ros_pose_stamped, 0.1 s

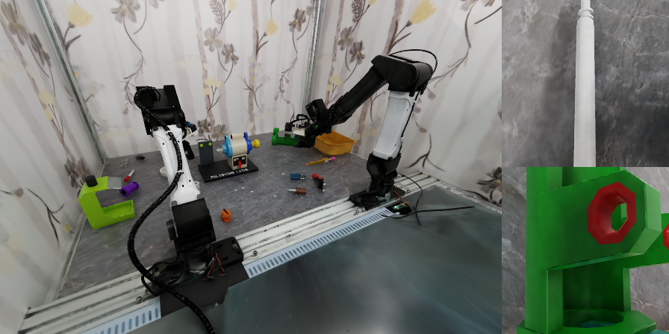R 408 -275 72, 76 -3 -65, 55 -52 66, 56. L 534 226 38, 24 -59 -77, -92 -40 3, 19. Camera -328 326 430, 80 -37 -48, -42 -91 0
right_pose: {position: {x: 0.4076, y: -0.2751, z: 0.0718}, orientation: {x: 0.795, y: 0.441, z: 0.355, w: 0.218}}
right_gripper: {position: 0.0563}
left_pose: {position: {x: 0.5337, y: 0.2259, z: 0.0385}, orientation: {x: 0.790, y: -0.510, z: 0.278, w: 0.196}}
left_gripper: {position: 0.0194}

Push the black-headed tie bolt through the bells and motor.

right_pose: {position: {x: 0.4050, y: -0.2591, z: 0.0777}, orientation: {x: 0.780, y: 0.499, z: 0.344, w: 0.156}}
right_gripper: {position: 0.0153}
left_pose: {position: {x: 0.5195, y: 0.2258, z: 0.0983}, orientation: {x: 0.772, y: -0.528, z: 0.287, w: 0.208}}
left_gripper: {position: 0.0000}
